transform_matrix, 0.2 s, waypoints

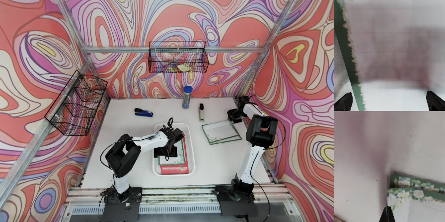R 476 -410 41, 30 9 -95, -92 -23 -31, 1. L 207 74 38, 1 6 -100, 3 -100 -6, 91. Camera -123 64 882, 64 0 -77, -1 -100 0
right matrix: 0.248 -0.921 0.301 0.476 -0.969 -0.233 0.086 -0.410 -0.009 -0.313 -0.950 0.041; gripper: 0.001
left matrix: 0.999 0.029 0.012 0.207 0.029 -0.998 0.057 0.074 0.013 -0.056 -0.998 0.038; gripper: 0.091

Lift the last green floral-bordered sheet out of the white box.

right matrix: 0.245 -0.926 0.288 0.475 -0.969 -0.233 0.077 -0.411 -0.004 -0.298 -0.954 0.036; gripper: 0.000
left matrix: 0.999 0.030 -0.010 0.204 0.031 -0.996 0.087 0.082 -0.008 -0.087 -0.996 0.028
